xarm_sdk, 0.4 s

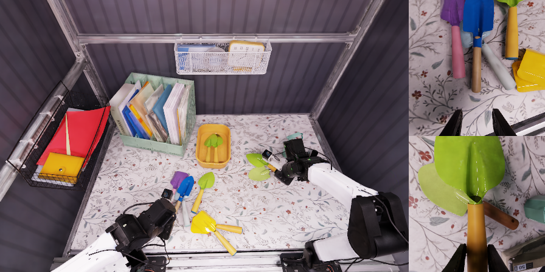R 332 -264 82, 42 2 -91, 69 -65 31, 23. L 140 205 95, 46 -17 -87, -36 -93 -1, 34. Camera -111 66 883, 63 -1 -78, -2 -100 -1
right.set_servo_cartesian([331.7, -264.4, 82.2, 160.9, -16.7, 52.6])
right.set_gripper_position(226)
left.set_servo_cartesian([140.1, 204.9, 94.6, -179.4, -29.4, -21.1])
left.set_gripper_position(331)

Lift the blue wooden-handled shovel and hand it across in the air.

right.set_servo_cartesian([336.4, -264.7, 110.9, 159.2, -17.9, 53.1])
right.set_gripper_position(0)
left.set_servo_cartesian([138.1, 206.5, 92.5, -179.5, -29.0, -20.3])
left.set_gripper_position(333)
